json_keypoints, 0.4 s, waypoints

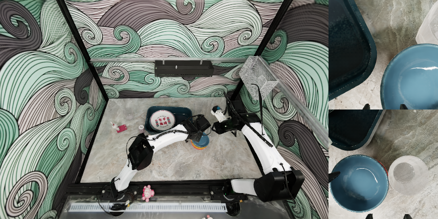R 299 -248 212, 39 24 -89, 40 -91 -7, 31. L 302 -128 133, 45 -22 -86, -50 -86 -4, 31. Camera -125 53 884, 65 0 -76, 0 -100 0
{"right": {"points": [252.9, -276.9, 318.6, 289.1, -225.2, 213.4, 309.3, -271.5, 209.8]}, "left": {"points": [248.5, -101.6, 237.3, 289.5, -150.4, 132.5, 315.3, -106.3, 134.5]}}

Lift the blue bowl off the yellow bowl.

{"right": {"points": [252.9, -276.9, 318.6, 289.1, -225.2, 213.4, 309.4, -271.6, 209.8]}, "left": {"points": [259.6, -99.4, 211.6, 303.0, -152.5, 109.8, 328.8, -107.9, 110.6]}}
